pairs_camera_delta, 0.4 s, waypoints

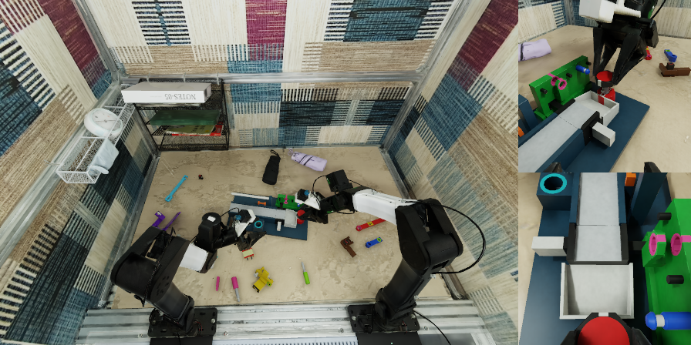R 165 154 898, -69 35 63, 17 -77 62, 36. L -1 189 827, 89 -17 43, 42 70 -58, 53. Camera 863, -1 -63 -78

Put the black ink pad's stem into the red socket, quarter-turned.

R: position x=+1 y=+2 z=+3 rotation rx=-0.5 ry=+0.2 rz=+0.0 grip=-4 | L: position x=+0 y=+0 z=+0 grip=+1
